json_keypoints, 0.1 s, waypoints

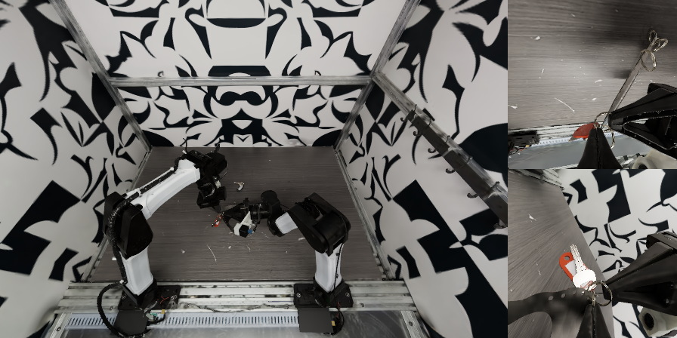R 267 43 119, 0 100 -8, 40 8 91, 2. L 269 76 141, -24 -19 -95, 11 -98 17, 2. Camera -54 -53 802, 63 -1 -78, -1 -100 1
{"right": {"points": [267.4, -76.7, 128.8, 262.6, 42.1, 108.8, 271.3, 43.8, 128.7]}, "left": {"points": [298.1, 98.7, 254.9, 270.5, 65.3, 142.4, 268.1, 86.5, 138.8]}}

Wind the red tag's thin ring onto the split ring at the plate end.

{"right": {"points": [261.2, -79.7, 113.8, 250.3, 38.0, 90.8, 261.1, 40.6, 107.4]}, "left": {"points": [283.0, 98.9, 257.6, 270.4, 66.1, 142.4, 268.4, 85.7, 138.8]}}
